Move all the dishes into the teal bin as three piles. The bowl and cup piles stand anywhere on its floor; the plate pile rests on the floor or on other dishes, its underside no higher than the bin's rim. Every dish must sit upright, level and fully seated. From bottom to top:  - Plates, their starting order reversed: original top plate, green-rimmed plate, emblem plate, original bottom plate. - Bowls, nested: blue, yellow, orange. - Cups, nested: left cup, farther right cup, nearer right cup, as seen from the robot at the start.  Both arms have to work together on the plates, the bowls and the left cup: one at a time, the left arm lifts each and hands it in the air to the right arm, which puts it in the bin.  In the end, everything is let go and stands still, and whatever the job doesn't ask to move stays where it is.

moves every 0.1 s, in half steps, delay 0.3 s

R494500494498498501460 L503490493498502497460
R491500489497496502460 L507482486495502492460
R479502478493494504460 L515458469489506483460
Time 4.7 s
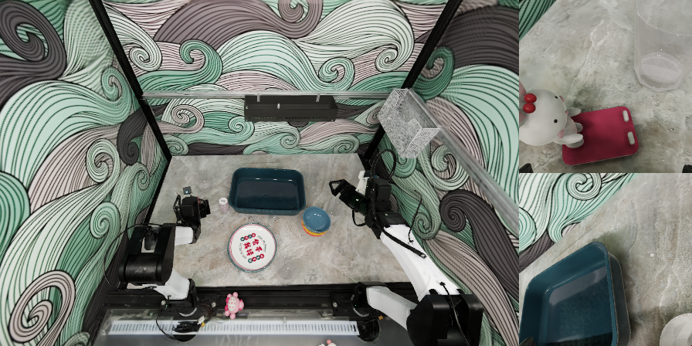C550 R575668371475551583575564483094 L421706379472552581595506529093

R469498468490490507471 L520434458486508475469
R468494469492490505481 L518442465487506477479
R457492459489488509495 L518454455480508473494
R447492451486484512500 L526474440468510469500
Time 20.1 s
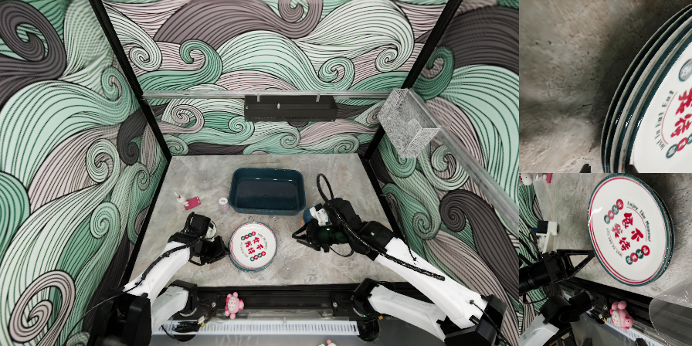C550 R528671323429568521564574479027 L465712324551585513580447528023

hold
hold
hold
L500500500500500500514
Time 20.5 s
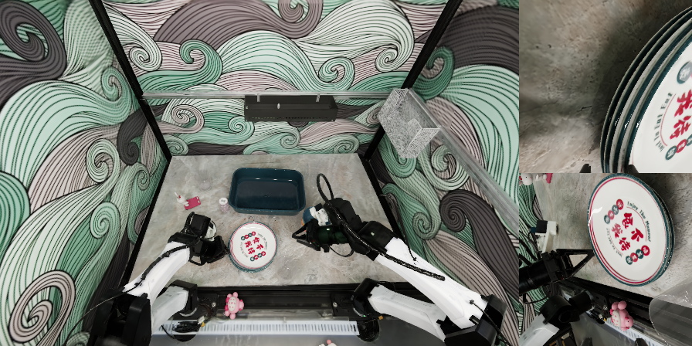C550 R528671323429568521564574479027 L465712324551585514580447527023

L500500500500500500514
L502500499500500500508
hold
hold
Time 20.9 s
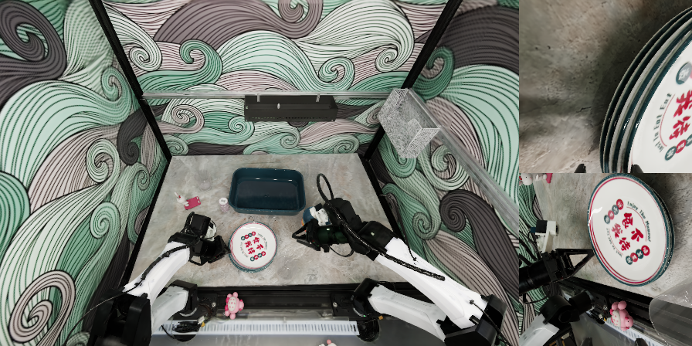C550 R528671323429568521564574479027 L465712324551585515580447527029

hold
L506506501
L508512502
L512518504
L513526501
L511530498
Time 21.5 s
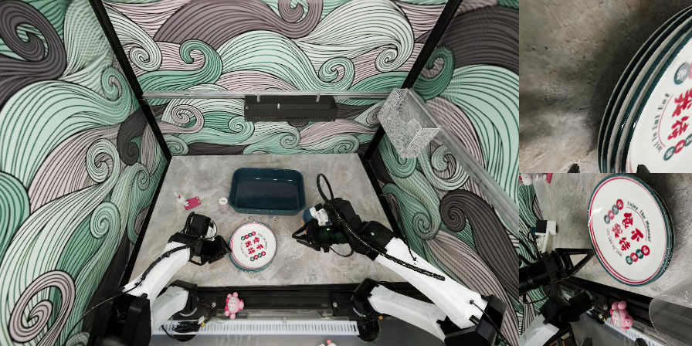C550 R528671323429568521564574479027 L466712325551585515580447527037

L507532496
L501526494
L497520492
L496518491
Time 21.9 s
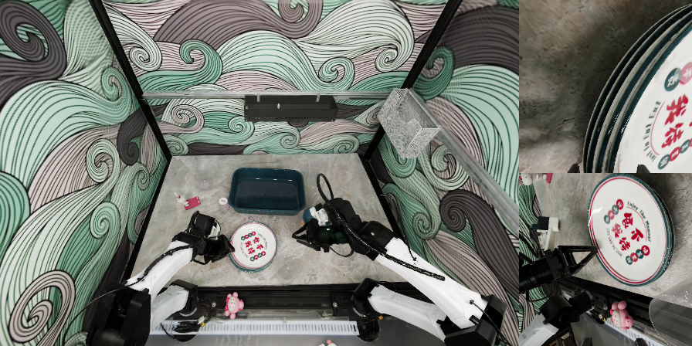C550 R528671323429568521564574479027 L468713326552584516580446525037

L495518489
L489518483
L484518479
L480514480
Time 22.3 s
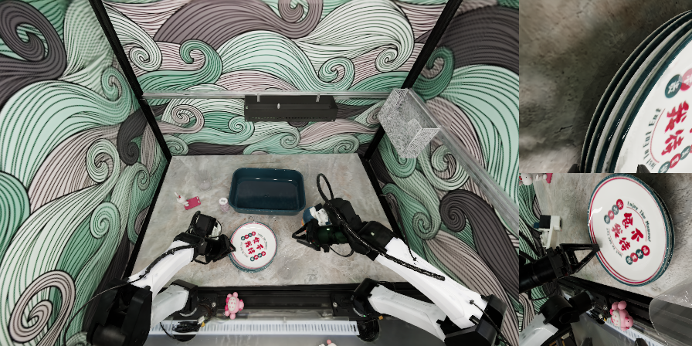C550 R528671323429568521564574479027 L469714327552584517580446526037

L478510481
L481508482
L482510476496504501500
L482510473496504501500
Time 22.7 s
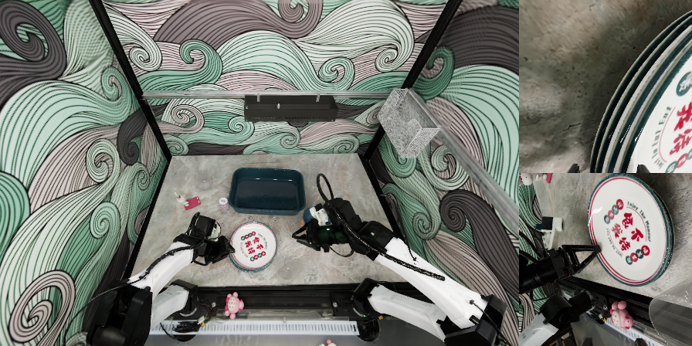C550 R528671323429568521564574479027 L468715326551584517580446527037

L486510475496504501500
L493510478494506499500
L496510479493506500500
L497510481493504500500
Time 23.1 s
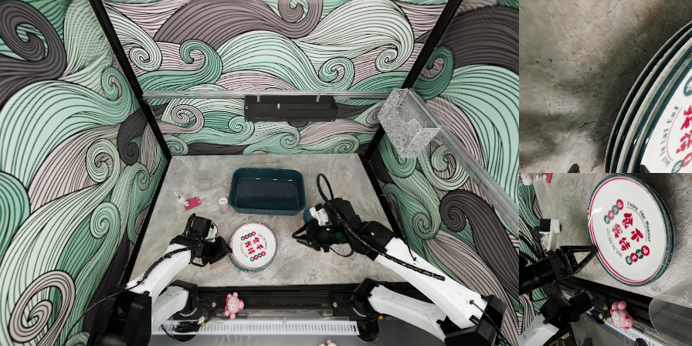C550 R528671323429568521564574479027 L465715325550585518580447527037

L497512481493502500500
L497512481493502500500
L496510483493502500500
L496508486494502502500
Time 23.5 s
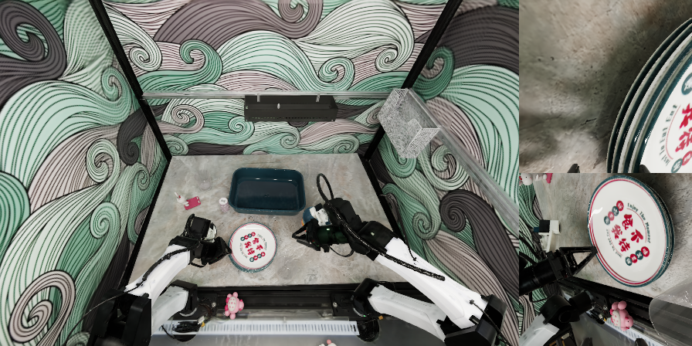C550 R528671323429568521564574479027 L465714325551584518580446525037

L495508489494502502500
L495508489
L495508492
L495508492
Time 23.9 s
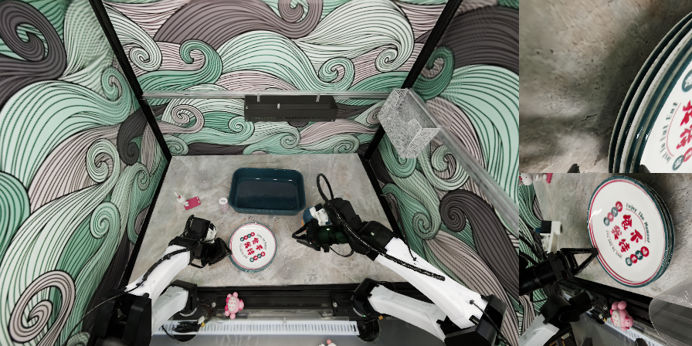C550 R528671323429568521564574479027 L465715324552584517580446525037

L496506493
L496506493
L497506495
L496504498
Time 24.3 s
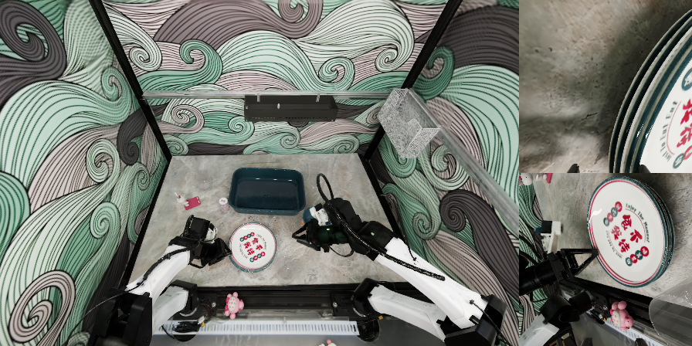C550 R528671323429568521564574479027 L465715324552584516580445525037

L498504497
hold
hold
L500496500
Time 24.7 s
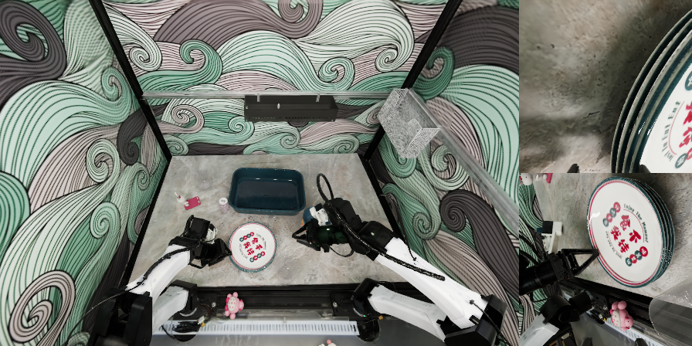C550 R528671323429568521564574479027 L465715323552584515580446525037

L503492501
L506486501498498501486
L507482503498498501486
L504484502499498503492
L499488503
L499490506
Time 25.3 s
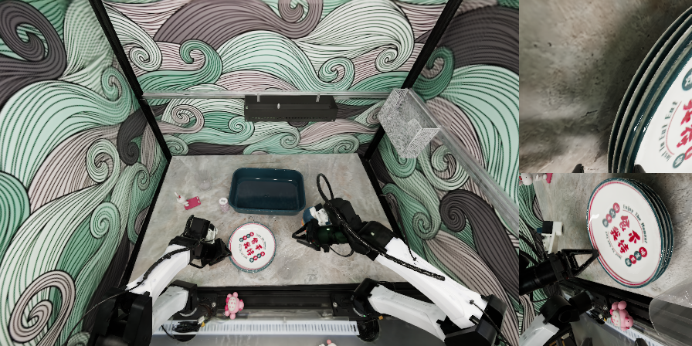C550 R528671323429568521564574479027 L466715323553584515580445525028

L500490507
L500490507
L500490507
L498490508
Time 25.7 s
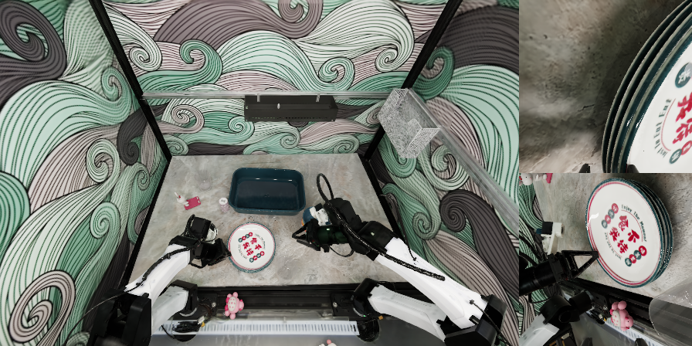C550 R528671323429568521564574479027 L466714323553584514580446526024

L499492510
L502494511
L502494511
L502494511
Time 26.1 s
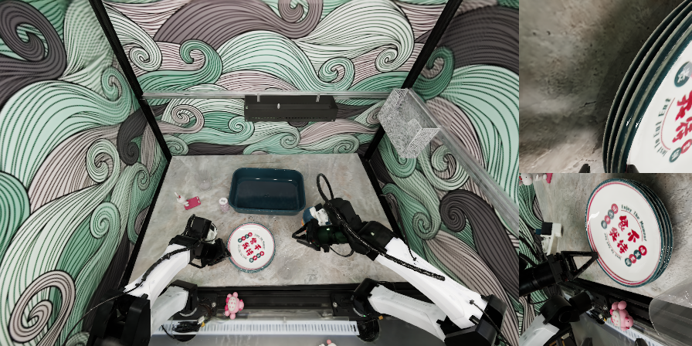C550 R528671323429568521564574479027 L466714322552585513580447527024

L501496509
L503496508
L503496508
L503496508
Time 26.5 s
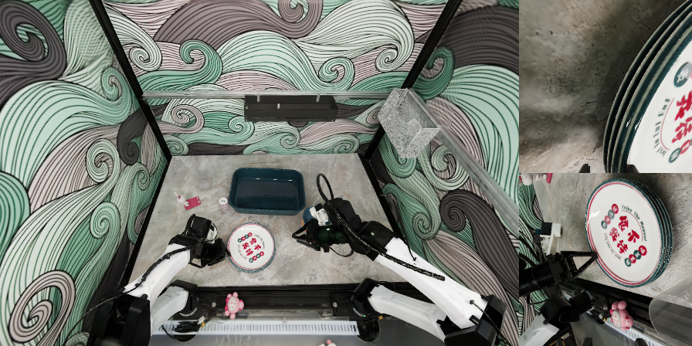C550 R528671323429568521564574479027 L466714322551585513581448527024

L503496508
L503496505
L503496505
L503496505
L503498505
L503498505
L502498503
L504498502
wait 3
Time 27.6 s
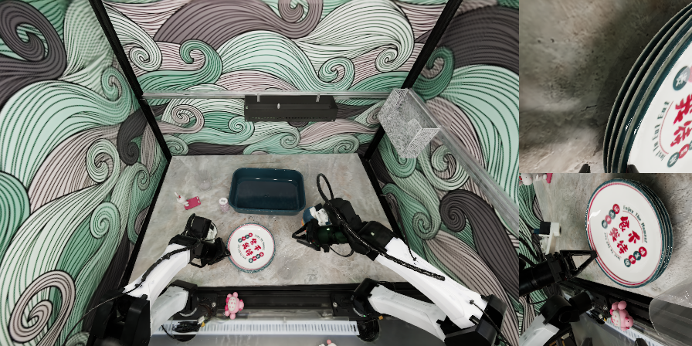C550 R528671323429568521564574479027 L465714323550585514581448527024

hold
L504496499
L504494499
L504494499499500498475
L503494501499500498475
L499500496498500501491
L496504493497500502492
L496506493498500504492
